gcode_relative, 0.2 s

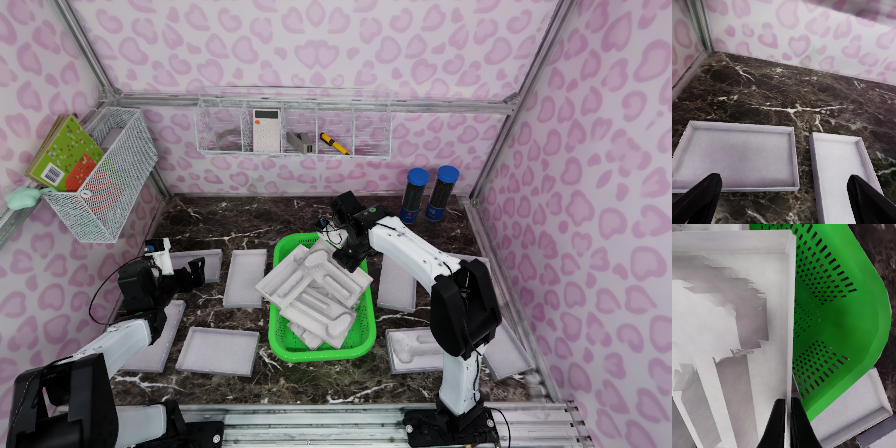R 376 -95 144, 26 13 -96, 75 -65 12, 3. L 382 337 145, 91 -8 -42, 0 -98 18, 91. Camera -109 -32 876, 64 -4 -77, -5 -100 1

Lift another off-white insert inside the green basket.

T1 G91 G1 X-0.4 Y0.0 Z6.9 A0.0 B-0.6 C0.5 S0.0
T2 G91 G1 X0.1 Y-1.9 Z1.1 A-0.1 B0.3 C-0.5 S51.5
